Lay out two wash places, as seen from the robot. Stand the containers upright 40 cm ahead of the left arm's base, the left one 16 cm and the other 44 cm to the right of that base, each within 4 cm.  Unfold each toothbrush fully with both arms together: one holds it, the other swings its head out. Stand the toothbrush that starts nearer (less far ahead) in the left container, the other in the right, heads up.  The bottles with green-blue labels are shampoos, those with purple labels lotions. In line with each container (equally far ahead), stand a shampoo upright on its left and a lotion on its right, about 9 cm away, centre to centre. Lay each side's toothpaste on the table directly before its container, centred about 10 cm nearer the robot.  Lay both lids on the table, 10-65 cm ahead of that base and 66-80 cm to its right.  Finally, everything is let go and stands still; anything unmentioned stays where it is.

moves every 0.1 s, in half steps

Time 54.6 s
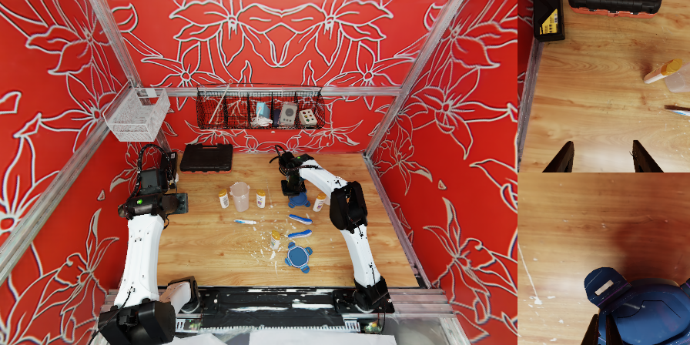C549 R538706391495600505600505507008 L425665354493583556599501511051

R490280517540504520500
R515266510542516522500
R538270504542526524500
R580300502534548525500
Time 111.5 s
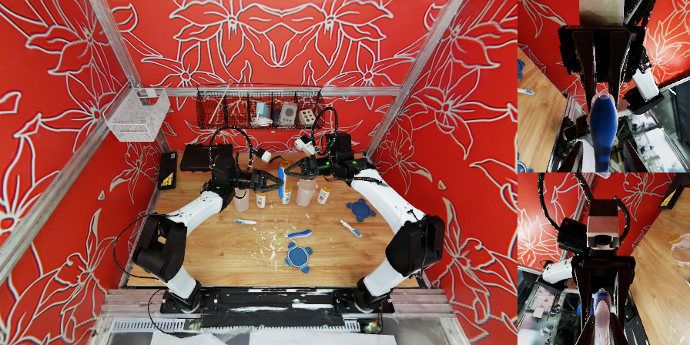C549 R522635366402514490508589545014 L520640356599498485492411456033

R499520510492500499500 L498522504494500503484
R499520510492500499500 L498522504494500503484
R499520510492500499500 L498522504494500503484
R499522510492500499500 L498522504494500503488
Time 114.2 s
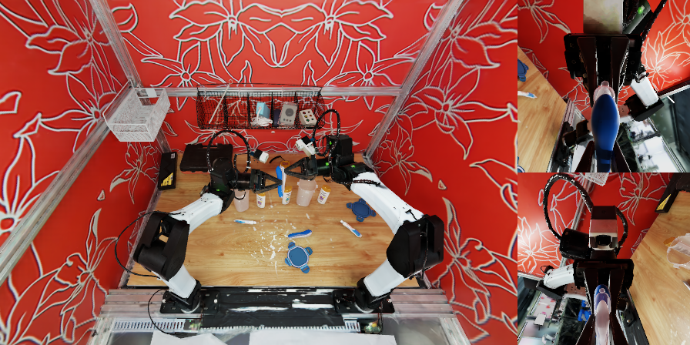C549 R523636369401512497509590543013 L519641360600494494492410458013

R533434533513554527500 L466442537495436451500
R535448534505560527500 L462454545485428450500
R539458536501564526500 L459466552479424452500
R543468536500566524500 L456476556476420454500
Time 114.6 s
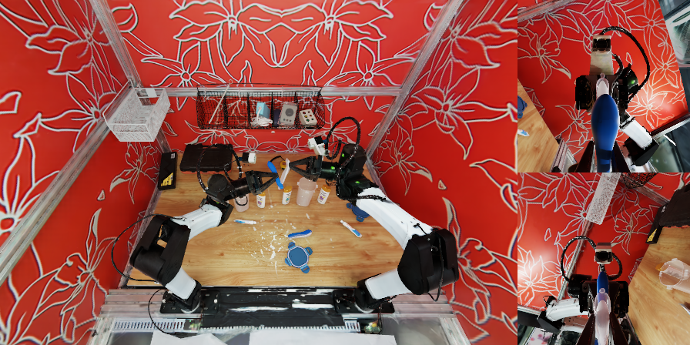C549 R527634373403503523512591539013 L516638366594476526487409461013

R543474534500568522500 L452482560474418455500
R541476534502570520500 L450498563472414459500
R539476534504572518500 L449514567470412461500
R541476532506574517500 L446516563467412463500
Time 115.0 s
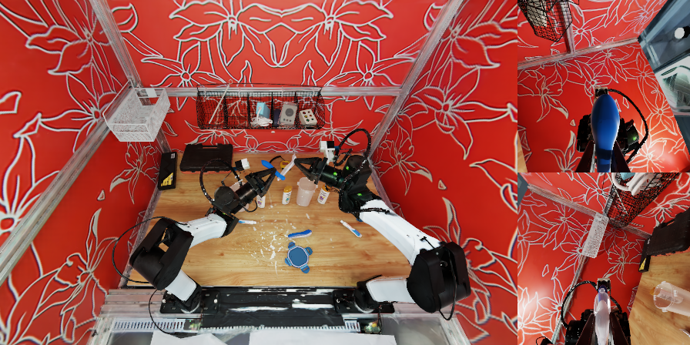C549 R532633377414497551516593533013 L514637372574466558483407467013

R541476528509574515500 L442518559467410463500
R540480526509576513500 L443522553467410465500
R540484524509576513500 L443524549465410466500
R538490528509578511500 L447520545465412468500
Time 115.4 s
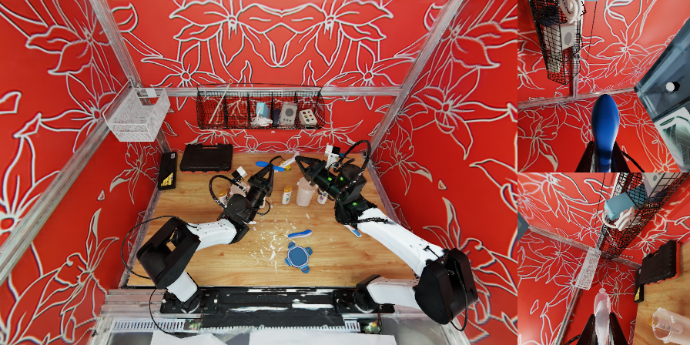C549 R534632380434493575521594527013 L511637377541465584478407472013

R538498528507578509500 L452516542465412470500
R536496522509578507500 L456518536462414472500
R532498517510576505500 L461522530462416474500
R523500512508568503500 L467522525464424478500
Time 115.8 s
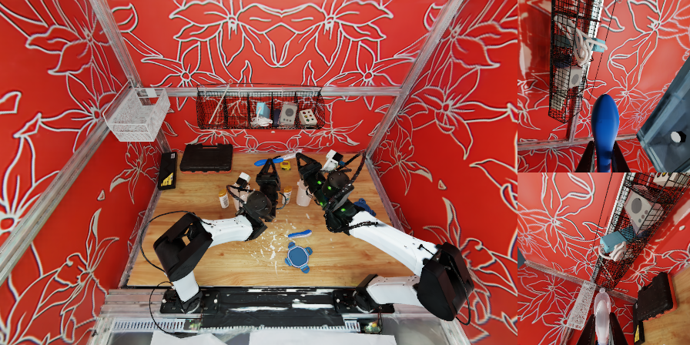C549 R535631382462488592525594523013 L510637383504474596473407476013

R517498510508560501500 L472516519466432481500
R503496506506540499500 L483508514475452488500
R492500501504522498500 L493506511482470494500
R490508497500510496500 L491510505488482499500
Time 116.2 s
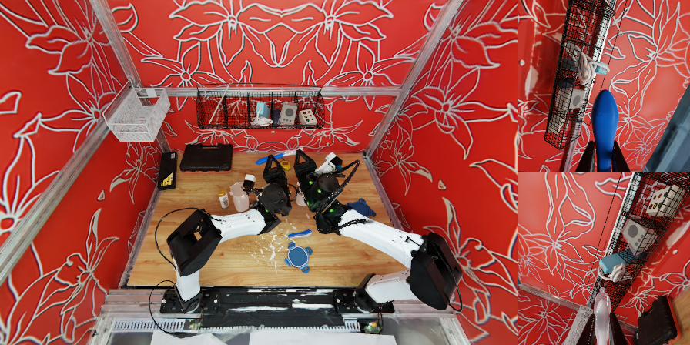C549 R535629383480483596528594522013 L510636385484483597471407478013

R488512495498504496500 L494514501490488501500
R487512493 L492514499492492501500
R487510493 L492512499492492501500
R487510493 L492512499494492501500
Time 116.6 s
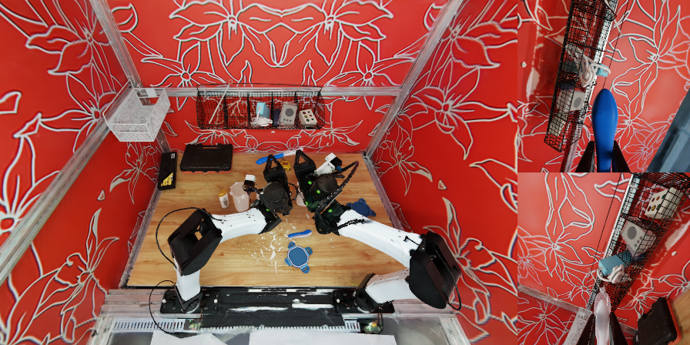C549 R535629383481483597528594521013 L510636386482484597471407479013

R486510495 L494512497494492501500
R488508495 L494510497494494501500
R490506497 L496508500496496502500
R494504497 L498506500
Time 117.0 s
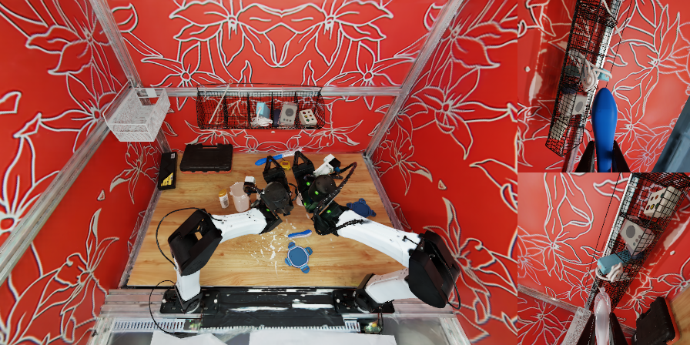C549 R534630383481484597529593521013 L509637385479486597471407480013

R494504497
R496504498
R498502500
hold
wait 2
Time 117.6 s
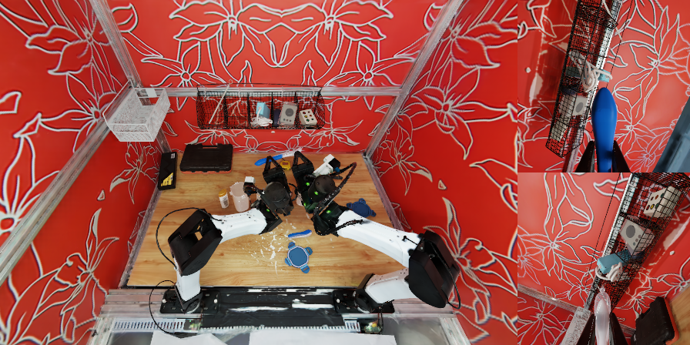C549 R534630383482484597529593521013 L509637385479486597471407480013

L502502500500502504537
L502502500500502504537
L502500500500502502521
hold
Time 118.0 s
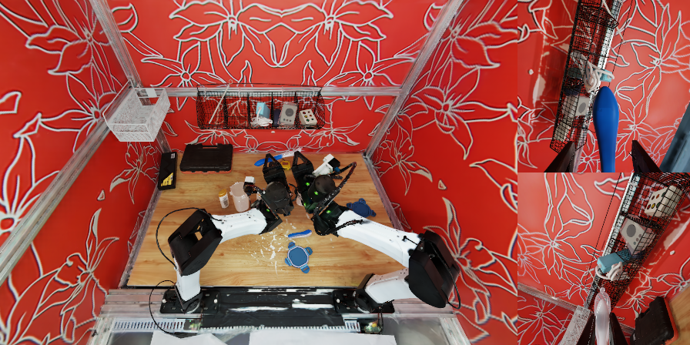C549 R534630383481484597530593521013 L509638385479487597473405482049

hold
L500496500
R498500520501500492500 L476492461505500492500
R492496541500498482500 L449488423507500491500
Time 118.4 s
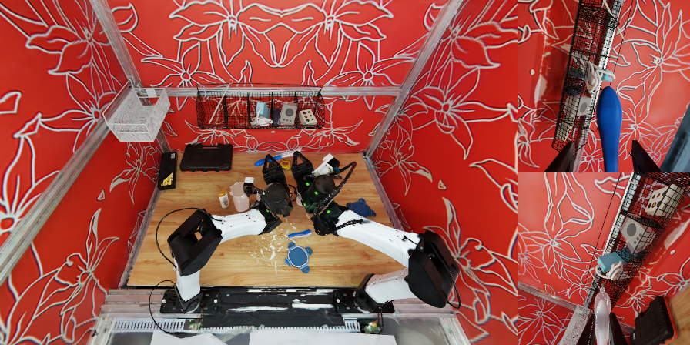C549 R533630383480484597531593522013 L508640384480487597475405482049

R499500556499496452500 L428508397504506504500
R508506561495496425500 L423512384503514514500
R526496539499496411500 L432554417481534546500
R532486521501494408500 L452596453462550577500
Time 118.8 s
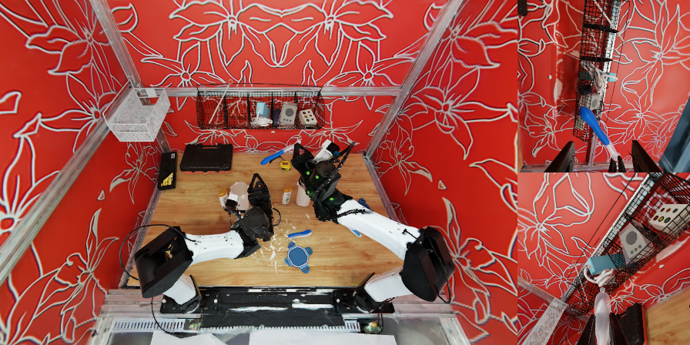C549 R536628392475492597558579521013 L497646367493490599488401489049

R535492511501490408500 L448590493446560597500
R542488506503488408500 L434582520433562608500
R544488504505486410500 L412556514425562607500
R542496502505484410500 L404536493422564601500
